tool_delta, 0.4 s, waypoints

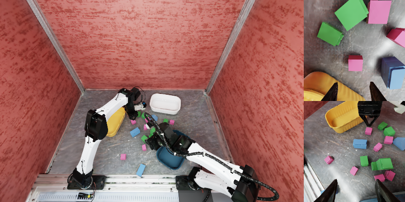R -5 726 316, -58 69 43, 70 14 70, 61. L -138 819 519, 2 100 1, 48 0 -88, 49. Camera 906, 0 78 63, 100 0 0

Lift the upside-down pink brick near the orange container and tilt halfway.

R519510483496506506501 L498504520499497501501
